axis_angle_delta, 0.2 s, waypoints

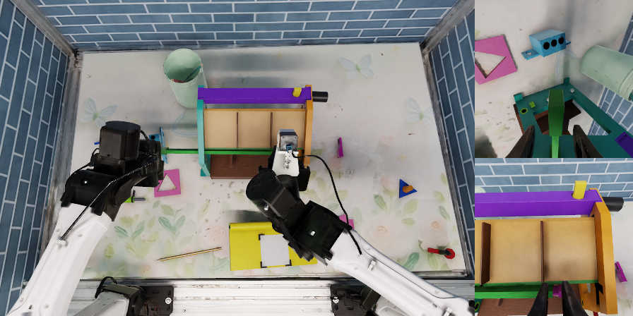R 343 -66 216, 87 -2 -50, -2 -100 0, 14. L 352 221 176, 49 -16 -86, 87 -1 50, 39. Camera 154 18 868, 26 2 -97, -1 -100 -2

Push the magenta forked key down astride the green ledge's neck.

right gripper: 1.3
left position: 0.0 -0.4 0.0; rotation: -0.77 0.00 -0.64 8.4; gripper: 4.0
